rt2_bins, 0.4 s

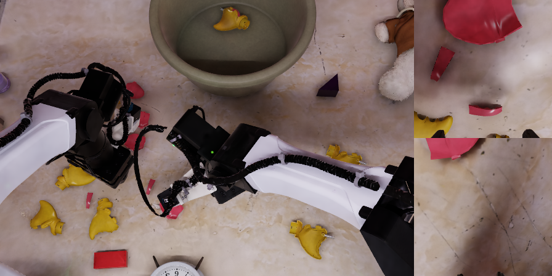R 257 19 55, 24 13 -96, 83 49 28, 26. L 264 225 47, -1 1 -100, -48 -88 0, 59. Camera -7 -1 850, 39 4 -92, 2 -100 -4

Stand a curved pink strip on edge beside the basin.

0 126 127 114 125 130 129 209 128 128 128 128 128 128 95
